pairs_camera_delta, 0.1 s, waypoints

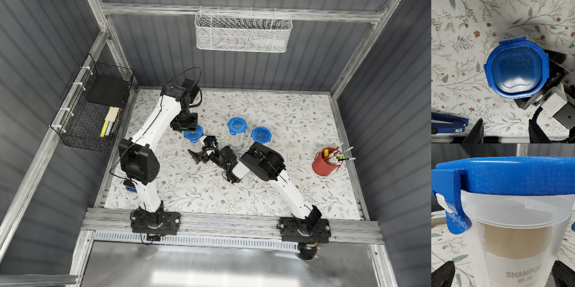R -89 3 1088, -80 -52 31, 61 -69 39, 95. L -119 -55 948, 2 42 91, 100 4 -4, 46. Camera 1001, -1 -50 -86

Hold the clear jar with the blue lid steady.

R: position x=+2 y=+8 z=+18 rotation rx=-1.4 ry=+1.2 rz=-0.5 | L: position x=+0 y=+0 z=+0 rotation rx=+0.3 ry=-0.3 rz=-0.2 grip=-1
